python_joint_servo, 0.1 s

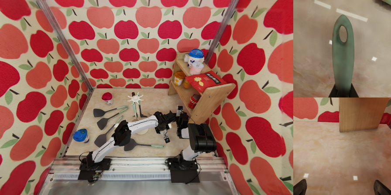R joints -3 91 17 55 -3 -1, 379 -308 98, 95 3 -32, 2 -100 -2, 91. L joints -64 145 133 -67 0 98, 229 -182 51, 9 -18 -98, -28 94 -20, 15. Camera -129 -48 903, 64 -1 -77, -1 -100 0
right.servo_j([-0.052, 1.589, 0.296, 0.963, -0.053, -0.011])
right.gripper.move(0.091)
left.servo_j([-1.116, 2.535, 2.326, -1.165, 0.001, 1.713])
left.gripper.move(0.015)

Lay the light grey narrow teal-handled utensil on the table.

left.servo_j([-1.101, 2.548, 2.251, -1.108, 0.008, 1.727])
left.gripper.move(0.000)
